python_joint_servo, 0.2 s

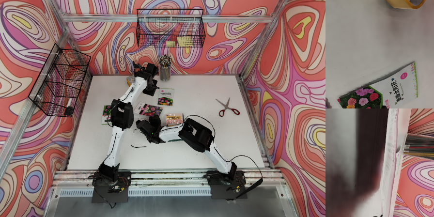R joints 62 133 80 6 60 -52, 367 70 33, 93 -11 -36, 37 3 93, 4. L joints -22 141 134 -61 0 -90, 529 97 88, 36 -14 -92, 86 -33 39, 0. Camera -192 39 985, 54 -1 -84, -1 -100 0
right.servo_j([1.082, 2.322, 1.399, 0.103, 1.041, -0.903])
right.gripper.move(0.004)
left.servo_j([-0.386, 2.457, 2.346, -1.062, -0.006, -1.571])
left.gripper.move(0.000)

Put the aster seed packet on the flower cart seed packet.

right.servo_j([1.094, 2.291, 1.404, 0.143, 1.044, -0.918])
right.gripper.move(0.000)
left.servo_j([-0.386, 2.469, 2.337, -1.069, -0.006, -1.572])
